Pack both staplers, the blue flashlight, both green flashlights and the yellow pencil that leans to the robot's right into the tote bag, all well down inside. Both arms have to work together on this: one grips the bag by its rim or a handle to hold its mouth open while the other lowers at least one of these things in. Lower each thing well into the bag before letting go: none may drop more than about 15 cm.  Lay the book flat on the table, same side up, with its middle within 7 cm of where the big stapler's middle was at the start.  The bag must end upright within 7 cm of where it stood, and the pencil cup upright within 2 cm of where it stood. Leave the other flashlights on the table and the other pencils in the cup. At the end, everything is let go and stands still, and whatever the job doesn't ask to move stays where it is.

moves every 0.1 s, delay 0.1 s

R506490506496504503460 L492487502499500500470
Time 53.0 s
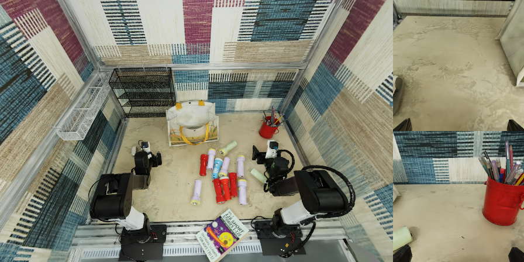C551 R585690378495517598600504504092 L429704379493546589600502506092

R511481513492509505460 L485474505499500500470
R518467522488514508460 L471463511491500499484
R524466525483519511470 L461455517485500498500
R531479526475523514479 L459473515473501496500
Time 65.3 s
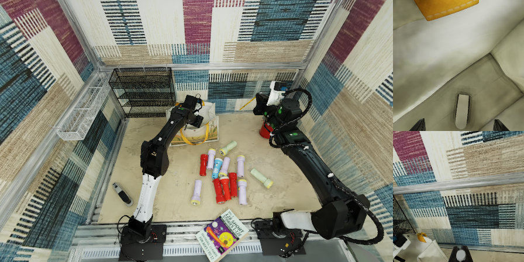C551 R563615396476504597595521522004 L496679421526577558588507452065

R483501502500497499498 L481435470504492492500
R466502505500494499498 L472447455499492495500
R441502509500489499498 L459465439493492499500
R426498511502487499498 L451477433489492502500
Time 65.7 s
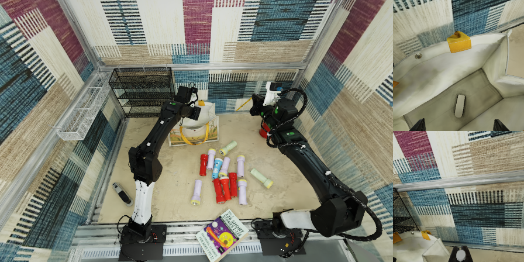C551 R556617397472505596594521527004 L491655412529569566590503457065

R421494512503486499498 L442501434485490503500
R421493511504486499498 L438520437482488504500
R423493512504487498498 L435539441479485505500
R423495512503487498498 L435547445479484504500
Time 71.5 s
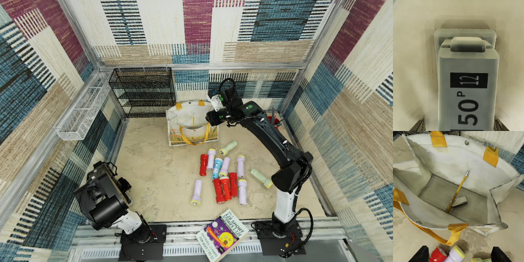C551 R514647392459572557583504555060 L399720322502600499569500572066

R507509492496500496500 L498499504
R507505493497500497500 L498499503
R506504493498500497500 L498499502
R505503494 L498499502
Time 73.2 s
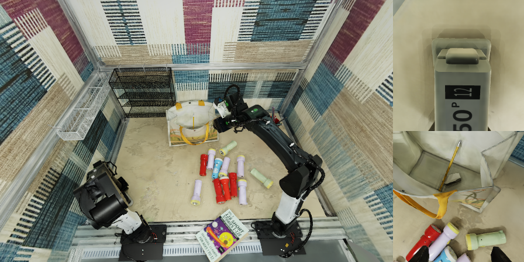C551 R526655385468580550587504550060 L398720323501600500569499572036

R540554494475541505500 L500469500500500500465
R527554502474546507500 L505452508504503504490
R520558506473549508500 L509441515508506508470
R515561509472551509500 L521436529516511514469
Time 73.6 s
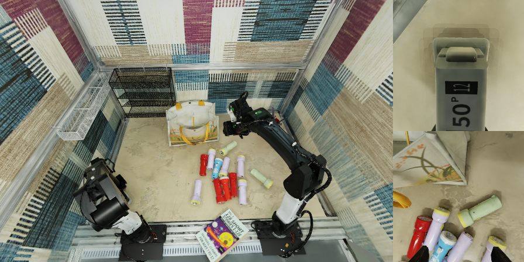C551 R538668384481589541598515513060 L397712325499600501571500571032

R512556510473552510500 L530437540521515517469
R510550511474553510500 L537439545522518515490
R509548510475553510500 L537438546522519512490
R507546506476548510500 L536435546520520509490
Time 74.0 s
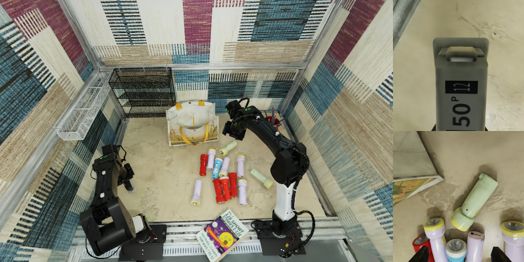C551 R542684389489596525590520462060 L409695337488597520585500552032

R505544501477542509500 L537433545518522507490
R502530497483529506500 L541431543517523505490
R499518494488517504500 L542431542516525504490
R498510493492509502500 L544437543514526503490
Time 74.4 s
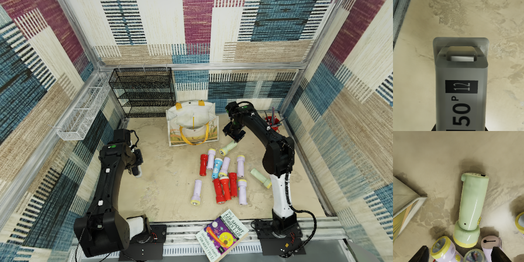C551 R545694392489598514568518429060 L422676351490592539596499528032

R498508494494505501500 L547441544514526502490
R498509495494504501500 L551445547516524501490
R499509495494503501500 L554447550518523500490
R499509496495502500500 L557452556520519498490
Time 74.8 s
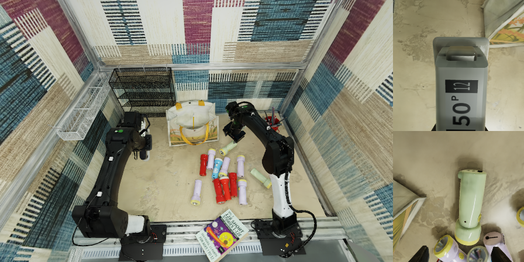C551 R544694392488599512564517425060 L437660364499587549600501501032

R500508496496501500500 L558456560522517496490
R500505497 L560458565524514494490
L561457570527512493490
L563451574530511492490
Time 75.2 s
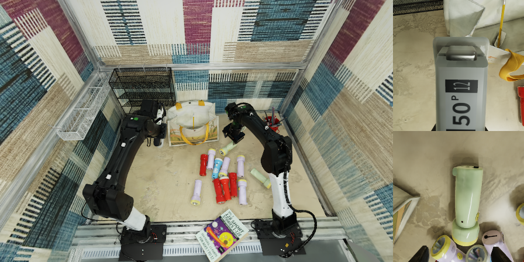C551 R544696391488599509563514424060 L455655379509583556598501483032

L563447575532511490490
L563443575533511489490
L563441574533511489490
L563444572533511489490
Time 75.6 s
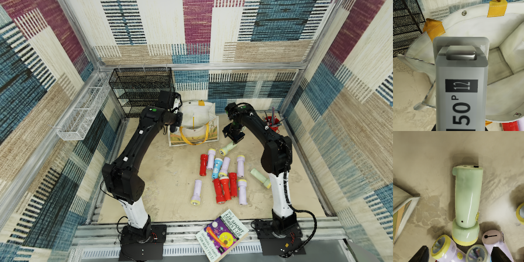C551 R544696391488599509563514423060 L474651398519573566596501471032

L564448569532512489490
L551470554527510490490
L539489541522508491490
L525506527517505493490
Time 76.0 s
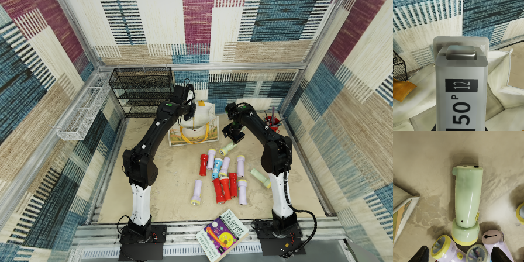C551 R544696391488599509563514423060 L490652416528562573593502463032

L519515522514504494490
L518518520510505496490
L517517519508505498490
L517516518504507501490
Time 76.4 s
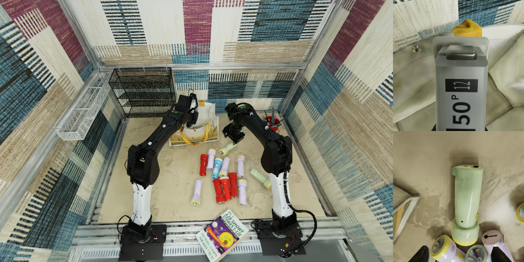C551 R544697390488599508563514423060 L492669418528566570592503460032

L515519515501507503490
L514523512497508505490
L513524510494508506490
L512518509495508506490
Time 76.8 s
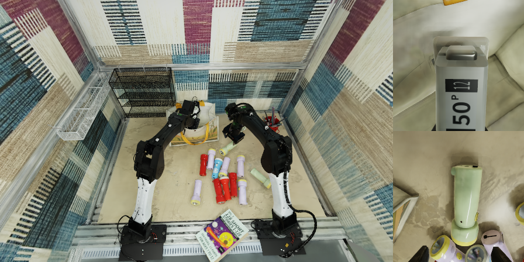C551 R544697390488599508563514423060 L493686420524576561589507456032

L512514508495507505490
L511500506499506502490
L510488506503504499490
L510479506506503497490
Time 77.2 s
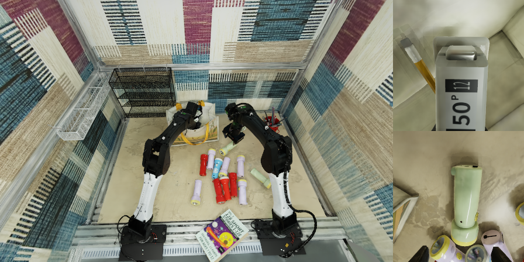C551 R544697390488599508563514423060 L494698419520584550586509450032

L511474509508502495490
L511473511509502494490
L512472511509502494490
L511473511509502494490
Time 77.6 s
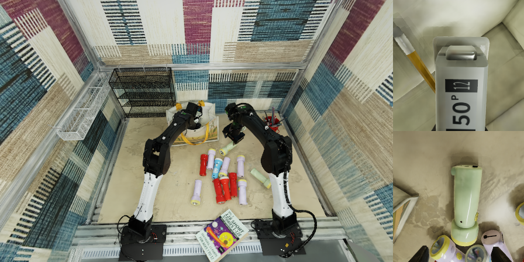C551 R544697390488599508563514423060 L493698418519586548586509449032

L510475510509501495490
L507480508507501496490
L503485504505500497490
L501487502503500498490
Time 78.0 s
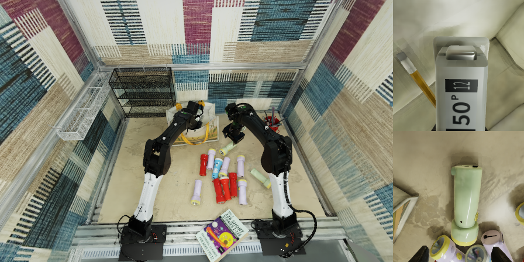C551 R544697390488599508563514423060 L496695421523582552585509449032

L499489501
L498491499
L498494499
L498497499
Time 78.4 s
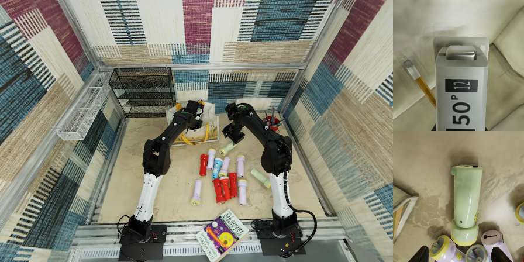C551 R544697390488599508563514423060 L497692422525580554585509449032

L498502499
L498506499
L498507499
L498507499
L499507499
L499506499
L499506499
L500506499
L500505499
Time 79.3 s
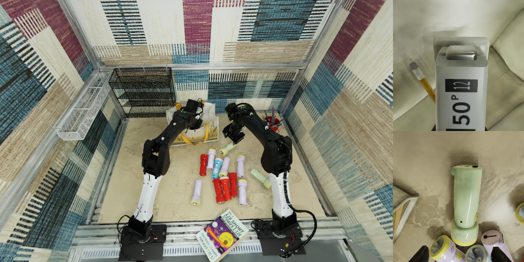C551 R544697390488599508563514423060 L497691421525580555585509449032

L500504499
L499504500
R500510500503501490500 L499504500499500501525
R499520499505502480500 L500503500499500501525
R499530499506503476500 L496488494499496497522
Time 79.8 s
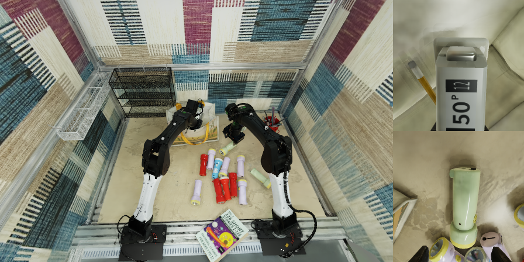C551 R545698390492599509563512423060 L497691422525580555585509449044

R496535501506502477500 L491475487497492495500
R502543504504503484500 L485459479495485490500
R508546507503504489500 L482449470492479486500
R508542507502503494500 L479450462486469478500
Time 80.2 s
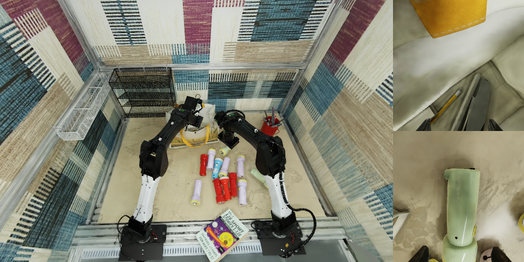C551 R543707389510599513565503424060 L496680420527576560589504455055

R506536510503503497500 L477455457480460472500
R503525510503502498500 L477463453475451466500
R503518508502502498500 L478469452471446462500
R503512506 L477483447467442461500
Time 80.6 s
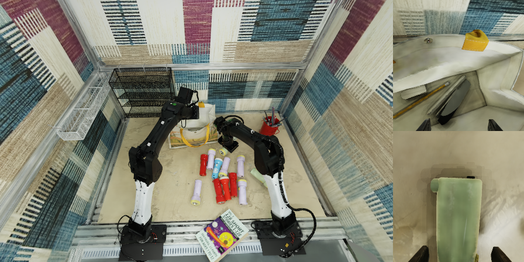C551 R544715390513598515565503424060 L492658411527573563596473489055

R503510503 L478493444465440462500
R504510501499502498500 L478513443462441466500
R504510500499502497500 L479524445461443470500
R504509500498502498500 L484541460465455480500
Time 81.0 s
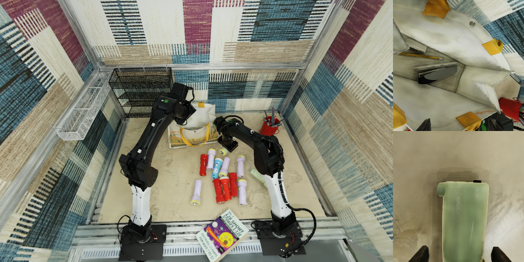C551 R544716391513598516564504424060 L486649398525577558568444546055

R503507500 L490555473468467489500
R502502500 L496563487473479497500
R500498501 L499565496477488502500
R500496501 L501568501479493505500
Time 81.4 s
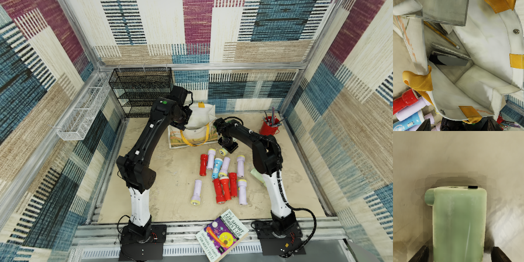C551 R545719390515598514563501423060 L484655391521584550540446574055

R499496501 L501571503480496507500
R499496501 L500558499483497506500
R499497501 L498544496486498505500
R499498501 L497533493488499505500
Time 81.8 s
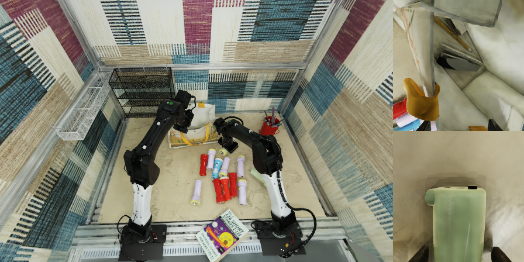C551 R545718390515598514563502423060 L485666394518589543539454580055

L497530493489499505500
L497530493489499505500
L497530493489499505500
L496527493490499505500
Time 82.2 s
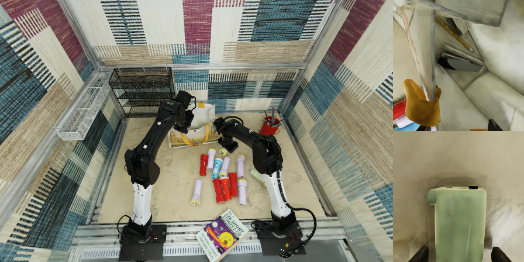C551 R545718391515598514563502423060 L485668394518589541539455581055

L496519493492499504500
L497508494496499502500
L498501496
L499499498
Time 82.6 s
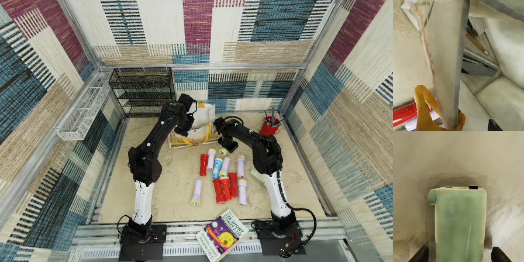C551 R545718391515598514563502423060 L484674392515593534539463584055

hold
hold
hold
hold
L499497500
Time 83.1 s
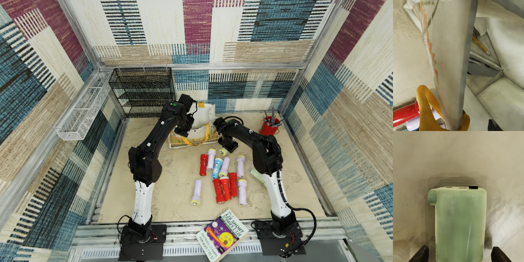C551 R545718391515598514563502423060 L484674392514593533539464585055

L499496500
L500496500
L500496501
L500495501
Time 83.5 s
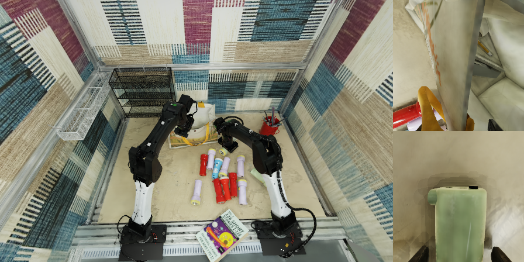C551 R545718391515598514563502423060 L484675391514594533539465585055

L500494501
L500495501
L500495501
L500497501
hold
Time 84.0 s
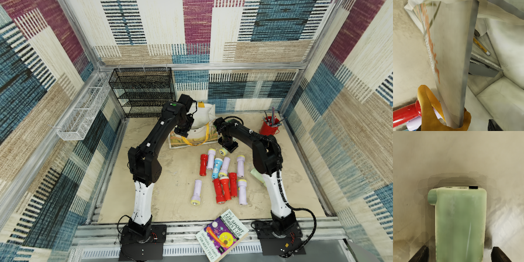C551 R545718391515598514563502423060 L484674391514593534539463584055

hold
hold
hold
R500500500501500500460 L500501500499500500460
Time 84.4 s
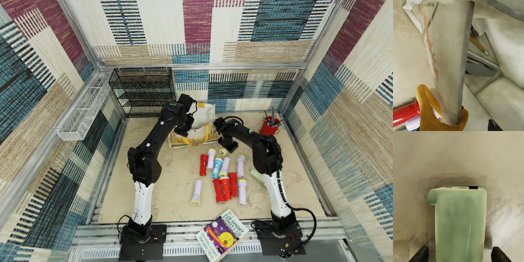C551 R545718391515598514563502423060 L484673392514593534539463584055

R500500500501500500460 L500501500499500500460
R500500500500500500460 L500500500500500500464
R500500499500500500466 L500500501500501500484
R501500498500500500466 L502499502501501499493
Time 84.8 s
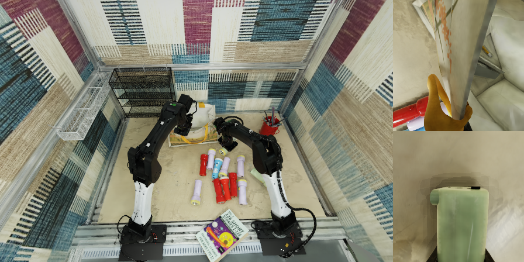C551 R545718391515598515563502423035 L482674391512593534537464585006

R500500499500500500466 L507500499500504499500
L506500499500504499500
L506500499500504499500
L506500499500504499497
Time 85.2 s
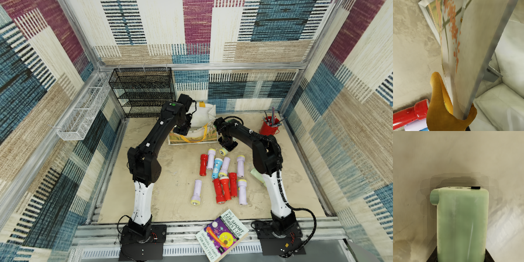C551 R545718391515598514563502423035 L482673392511593535537463586004

L506500499500504499497
R499485498 L506500499500504499497
R498469497 L506500499500503499497
R497450497 L506501494499503499497
R495434500 L506502488
R492424501506494501490 L506503481
